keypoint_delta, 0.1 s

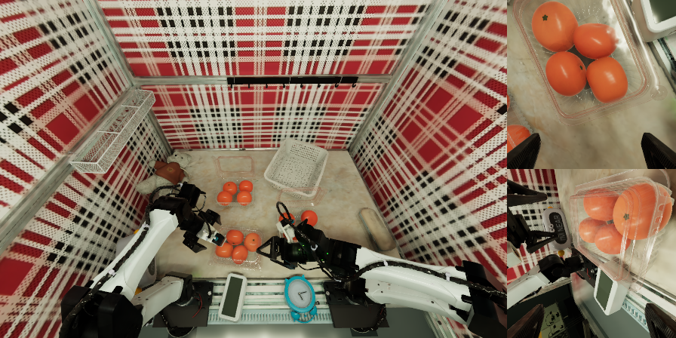R 46 649 151, -84 53 6, 53 85 -7, 94. L -162 663 224, 37 93 -1, -48 18 -86, 94. Camera 796, 0 77 64, 100 0 0

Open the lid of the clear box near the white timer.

R499496501500495502496497504 L500500496501498496503502496
